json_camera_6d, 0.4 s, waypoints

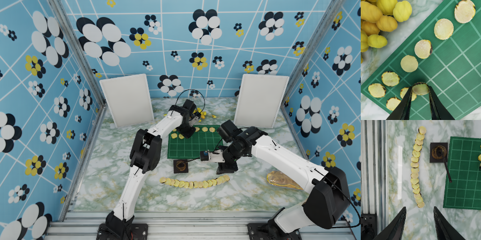R 157 198 789, -33 60 73, -5 -78 62, 51. L 39 80 1029, 20 46 87, 72 53 -44, 31. Camera 882, -1 -62 -78
{"right": {"position": [0.157, 0.198, 0.789], "rotation": [-0.943, -0.170, -0.286, -0.048, -0.782, 0.621], "gripper": 0.051}, "left": {"position": [0.039, 0.080, 1.029], "rotation": [0.666, -0.712, 0.224, 0.720, 0.534, -0.443], "gripper": 0.031}}

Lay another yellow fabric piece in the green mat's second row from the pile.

{"right": {"position": [0.155, 0.198, 0.796], "rotation": [-0.948, -0.187, -0.258, -0.021, -0.773, 0.634], "gripper": 0.052}, "left": {"position": [0.048, 0.074, 1.031], "rotation": [0.674, -0.717, 0.176, 0.702, 0.548, -0.455], "gripper": 0.024}}
